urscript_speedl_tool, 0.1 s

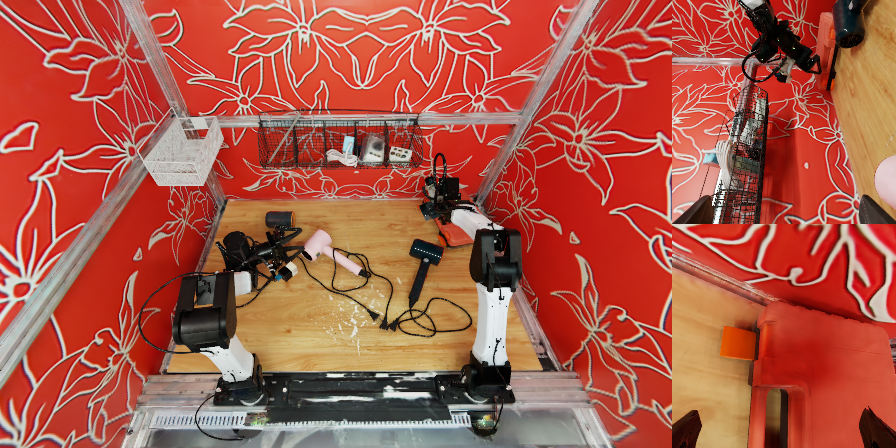R 394 772 756, 16 66 73, 89 -42 19, 94. L -120 667 505, 91 1 42, 0 100 -1, 85. Camera 877, -1 76 65, 100 1 0

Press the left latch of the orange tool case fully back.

speedl(in_tool([0.066, -0.051, 0.055, -0.29, 0.02, -0.33]), a=5) # right
rq_move(5) # right
speedl(in_tool([0.000, 0.000, 0.000, 0.00, 0.00, 0.00]), a=5) # left
rq_move(31) # left
